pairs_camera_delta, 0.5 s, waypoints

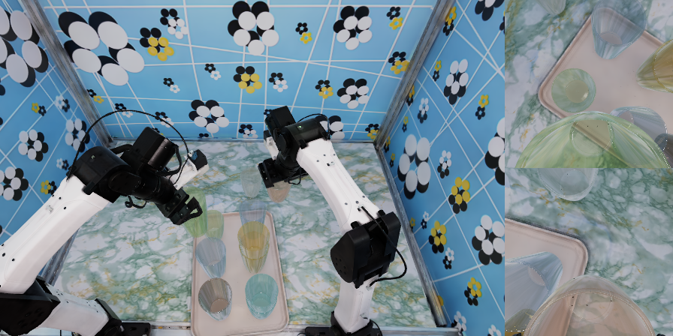R 75 29 811, -11 39 92, 93 -28 23, 74. L -156 79 697, 38 32 87, 65 58 -50, 84. Camera 889, -1 -64 -77

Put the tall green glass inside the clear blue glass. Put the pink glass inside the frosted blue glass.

R: position x=-72 y=+10 z=-26 rotation rx=+2.7 ry=-3.5 rz=-2.1 grip=-5 | L: position x=+43 y=+32 z=-33 rotation rx=+1.6 ry=+3.6 rz=+2.0 grip=-4
